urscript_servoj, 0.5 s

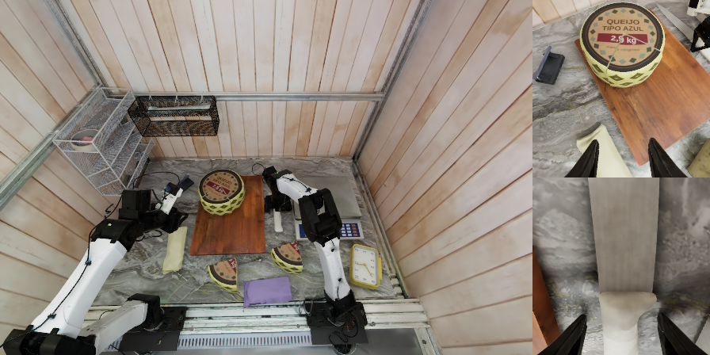R joints 24 129 101 -59 1 22, 403 -129 16, 3 0 -100, 4 -100 0, 62. L joints -6 60 54 -42 15 16, 290 228 207, 61 -33 -71, -47 -88 1, 48. Camera -114 -66 890, 63 -2 -77, -2 -100 0
servoj([0.4216, 2.2592, 1.7601, -1.0293, 0.0261, 0.3794]) # right
rq_move(89) # right
servoj([-0.1104, 1.0415, 0.9471, -0.7313, 0.2609, 0.2773]) # left
rq_move(126) # left

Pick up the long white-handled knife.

servoj([0.4192, 2.2580, 1.7611, -1.0314, 0.0214, 0.3764]) # right
rq_move(204) # right
rq_move(128) # left
